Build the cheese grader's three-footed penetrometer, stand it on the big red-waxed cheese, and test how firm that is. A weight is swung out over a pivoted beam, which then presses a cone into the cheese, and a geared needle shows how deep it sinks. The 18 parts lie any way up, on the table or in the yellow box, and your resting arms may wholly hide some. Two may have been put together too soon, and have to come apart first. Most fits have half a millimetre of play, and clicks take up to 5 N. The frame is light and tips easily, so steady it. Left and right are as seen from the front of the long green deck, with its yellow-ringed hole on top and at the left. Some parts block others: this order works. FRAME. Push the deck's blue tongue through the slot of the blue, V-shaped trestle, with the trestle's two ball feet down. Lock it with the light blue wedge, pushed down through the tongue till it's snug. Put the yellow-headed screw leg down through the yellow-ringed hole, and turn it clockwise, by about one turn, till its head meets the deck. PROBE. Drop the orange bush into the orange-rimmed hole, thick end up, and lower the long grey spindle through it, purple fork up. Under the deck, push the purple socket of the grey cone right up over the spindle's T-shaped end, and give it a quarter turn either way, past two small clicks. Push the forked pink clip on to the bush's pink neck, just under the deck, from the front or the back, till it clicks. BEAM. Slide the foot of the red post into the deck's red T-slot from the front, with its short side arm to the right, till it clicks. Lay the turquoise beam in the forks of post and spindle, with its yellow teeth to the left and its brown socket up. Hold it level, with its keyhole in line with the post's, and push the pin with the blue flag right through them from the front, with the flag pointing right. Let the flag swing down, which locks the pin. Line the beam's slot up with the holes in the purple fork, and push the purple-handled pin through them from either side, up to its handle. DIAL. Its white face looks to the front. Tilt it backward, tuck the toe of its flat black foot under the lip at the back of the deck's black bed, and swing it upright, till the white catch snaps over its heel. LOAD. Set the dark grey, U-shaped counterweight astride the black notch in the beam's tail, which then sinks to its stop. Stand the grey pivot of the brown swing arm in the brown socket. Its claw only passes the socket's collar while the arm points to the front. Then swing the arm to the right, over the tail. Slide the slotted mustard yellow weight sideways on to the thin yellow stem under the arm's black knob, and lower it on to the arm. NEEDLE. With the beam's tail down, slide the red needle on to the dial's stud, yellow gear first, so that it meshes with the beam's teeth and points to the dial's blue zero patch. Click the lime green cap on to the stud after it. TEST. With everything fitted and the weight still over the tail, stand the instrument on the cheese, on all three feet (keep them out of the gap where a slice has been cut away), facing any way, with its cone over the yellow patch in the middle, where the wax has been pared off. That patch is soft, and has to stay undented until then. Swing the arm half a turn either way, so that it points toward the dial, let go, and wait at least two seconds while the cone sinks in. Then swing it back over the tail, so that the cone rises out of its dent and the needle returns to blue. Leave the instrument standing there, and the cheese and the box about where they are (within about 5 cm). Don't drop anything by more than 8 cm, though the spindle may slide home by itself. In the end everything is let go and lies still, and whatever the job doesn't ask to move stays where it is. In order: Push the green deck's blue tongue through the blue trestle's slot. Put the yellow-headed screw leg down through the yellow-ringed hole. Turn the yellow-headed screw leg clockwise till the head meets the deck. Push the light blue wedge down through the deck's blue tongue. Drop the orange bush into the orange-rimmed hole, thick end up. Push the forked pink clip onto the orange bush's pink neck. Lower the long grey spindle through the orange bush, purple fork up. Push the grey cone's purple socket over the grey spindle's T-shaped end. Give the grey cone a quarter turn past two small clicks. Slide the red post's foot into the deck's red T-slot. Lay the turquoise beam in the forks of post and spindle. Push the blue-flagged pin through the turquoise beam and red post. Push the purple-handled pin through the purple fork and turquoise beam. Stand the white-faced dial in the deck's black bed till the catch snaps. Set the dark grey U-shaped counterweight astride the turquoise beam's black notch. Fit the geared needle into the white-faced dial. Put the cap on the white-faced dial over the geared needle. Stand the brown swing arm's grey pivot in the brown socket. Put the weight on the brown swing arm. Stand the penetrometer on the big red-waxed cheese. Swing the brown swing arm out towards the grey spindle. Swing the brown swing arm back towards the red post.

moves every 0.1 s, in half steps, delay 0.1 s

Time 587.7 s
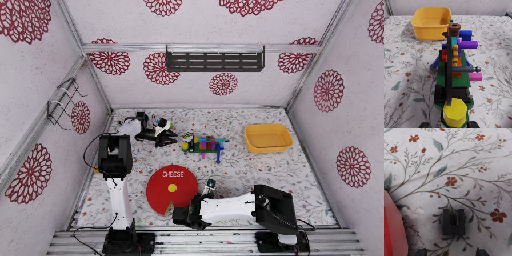C551 R520713324523571567594501466040 L483689386596526501501501400029

hold
hold
R494500501
R494500501
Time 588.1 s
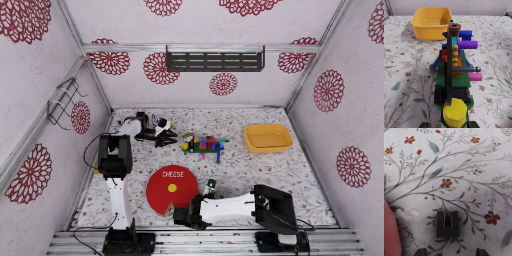C551 R521713324525570567594499466040 L483689386596526501501501400029

R494500501
R494498501
R494498501
R494498501
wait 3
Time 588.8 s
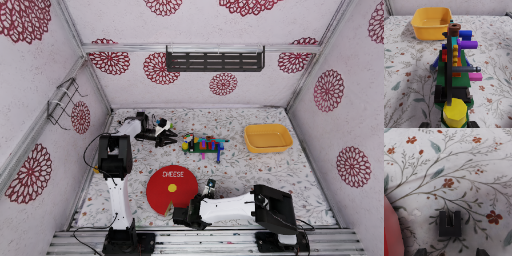C551 R520713324525570567594500466040 L483689386596526501501501400029

hold
R504512509
R506524518500498502500
R508524518
R513528524
R511524525
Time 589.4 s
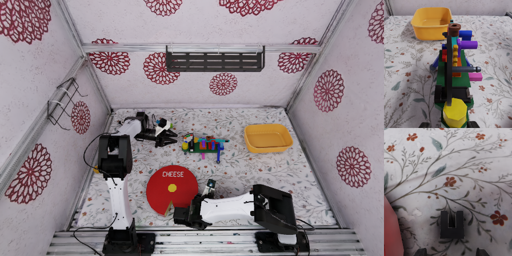C551 R520715325523571567594501466040 L483689386596526501501501400029

R511522523
R512522521
R512520519
R512520519
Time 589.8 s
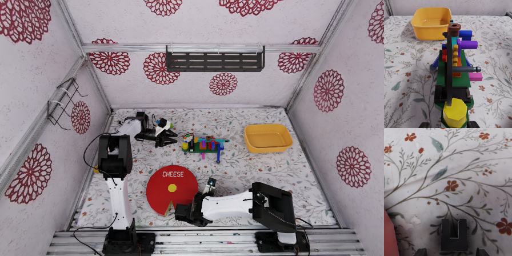C551 R520717327522571567594502466040 L483689386596526501501501400029

R512518517
R512518517
R514518520
R512516517
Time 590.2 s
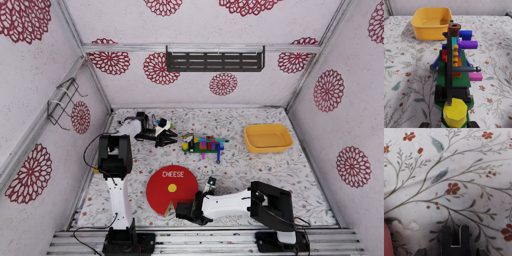C551 R521719329522571567594502466040 L483689386596526501501501400029

R511512513
R510508509
R511508507
R513506507
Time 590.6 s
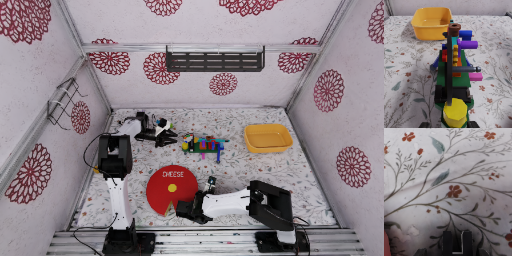C551 R521720330522571567594502467040 L483689386596526501501501400029

R513506507
R511506507
R505502505
hold
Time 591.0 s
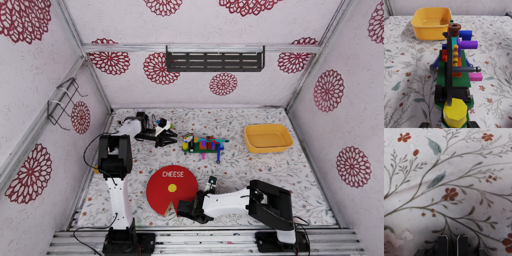C551 R522721331523571567594501467040 L483689386596526501501501400029

hold
R500500500500502500473
R502500500500502500473
R502500500500502500485
